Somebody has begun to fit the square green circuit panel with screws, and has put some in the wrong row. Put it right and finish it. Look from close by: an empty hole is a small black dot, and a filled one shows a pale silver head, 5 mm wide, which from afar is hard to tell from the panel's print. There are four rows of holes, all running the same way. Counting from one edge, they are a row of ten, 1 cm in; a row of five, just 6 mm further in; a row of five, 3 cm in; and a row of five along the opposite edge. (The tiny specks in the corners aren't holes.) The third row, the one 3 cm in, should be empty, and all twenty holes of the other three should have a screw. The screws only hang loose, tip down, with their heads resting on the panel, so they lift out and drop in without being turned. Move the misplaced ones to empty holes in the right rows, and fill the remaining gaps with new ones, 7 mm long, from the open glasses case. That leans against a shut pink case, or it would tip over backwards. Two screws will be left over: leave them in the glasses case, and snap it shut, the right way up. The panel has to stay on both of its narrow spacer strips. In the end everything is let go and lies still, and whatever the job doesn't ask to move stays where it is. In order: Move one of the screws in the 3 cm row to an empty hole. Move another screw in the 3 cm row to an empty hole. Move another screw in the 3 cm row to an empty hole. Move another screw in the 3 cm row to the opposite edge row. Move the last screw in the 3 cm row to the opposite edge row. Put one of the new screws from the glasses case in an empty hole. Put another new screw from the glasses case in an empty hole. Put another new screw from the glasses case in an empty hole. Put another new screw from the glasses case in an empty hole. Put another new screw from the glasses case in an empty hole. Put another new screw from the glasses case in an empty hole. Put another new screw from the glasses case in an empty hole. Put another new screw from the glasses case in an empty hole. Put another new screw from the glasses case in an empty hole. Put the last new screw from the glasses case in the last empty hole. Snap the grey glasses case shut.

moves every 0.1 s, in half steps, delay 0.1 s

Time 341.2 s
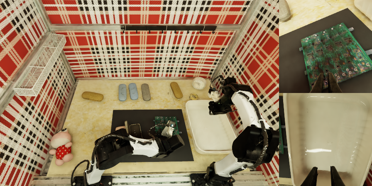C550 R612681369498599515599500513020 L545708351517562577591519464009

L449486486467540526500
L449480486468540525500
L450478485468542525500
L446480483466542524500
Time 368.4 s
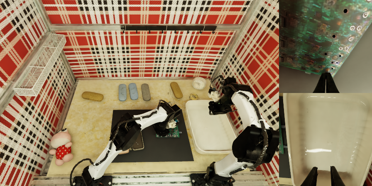C550 R612681369498599515599500513020 L537716351494600497535499406003

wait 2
L500506500499510502500
L498512499499518502500
L500510500500516500500
L501506503500512500500
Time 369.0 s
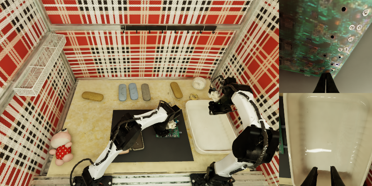C550 R612681369498599515599500513020 L537717351494600496531499405003

L501502503502506501500
hold
hold
hold
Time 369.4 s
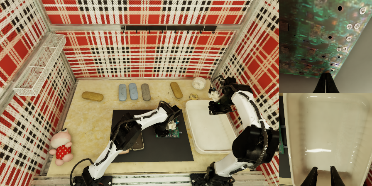C550 R612681369498599515599500513020 L537718351494600496528498404003

L501502503500514500500
L501502503500526500500
L502502501500524500500
L502500501501516498500
L502498501501508498500
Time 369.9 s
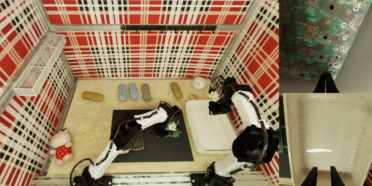C550 R612681369498599515599500513020 L537718351493600496519498402003

hold
hold
hold
L502500501502502501514
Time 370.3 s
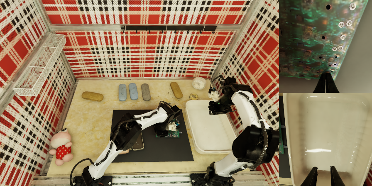C550 R612681369498599515599500513020 L537718351493600496517498401003

L502498501503502499506
hold
L500498504
hold
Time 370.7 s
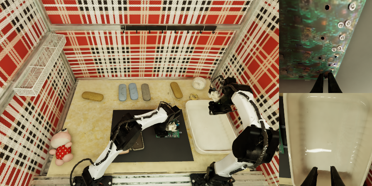C550 R612681369498599515599500513020 L537718351493600497516498401009

hold
hold
L504478502502500496500
L506456505506500492500
L508450506507500490500
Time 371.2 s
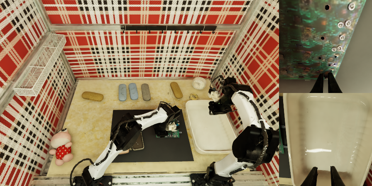C550 R612681369498599515599500513020 L537718351494600497516498401009

L510444507508500488500
L481438511507498495500
L451434514503498504500
L442438514501498507500
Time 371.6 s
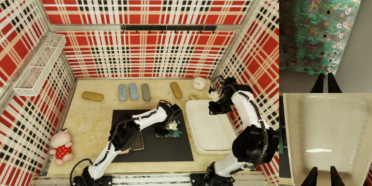C550 R612681369498599515599500513020 L536713353497600500516500401009

L425446517497498510500
L414456512497500512500
L407462508496502513500
L404466509498502514500
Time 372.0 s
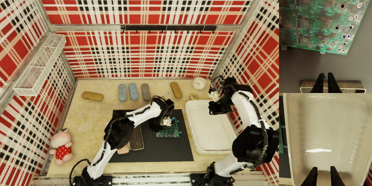C550 R612681369498599515599500513020 L527710356493600498518500402009

L407470513498502514500
L411476510498502513500
L437476505497502510500
L448482502498502508500
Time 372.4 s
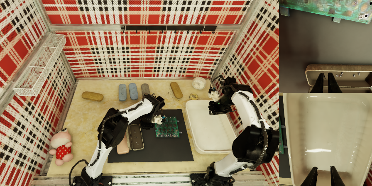C550 R612681369498599515599500513020 L513709358486599496518499402009

L459484502499502506500
L456488499498502508500
L461486503501502507500
L469484505
